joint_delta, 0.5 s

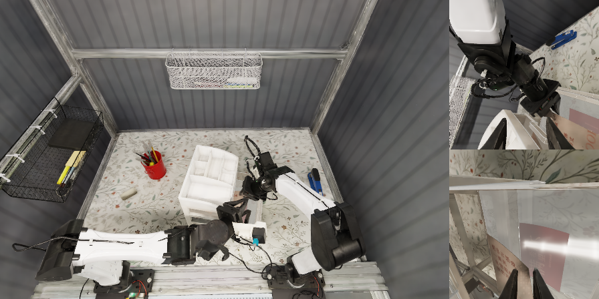R joints 17 86 56 -40 -25 37, 283 -136 103, 16 50 -85, -21 -82 -53, 14. L joints -84 86 59 10 -40 53, 156 -123 267, 72 -66 -23, -45 -19 -87, 43. Camera -118 -56 886, 63 -1 -77, -2 -100 -1

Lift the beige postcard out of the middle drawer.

R471464456602368518486 L500500500500500500501
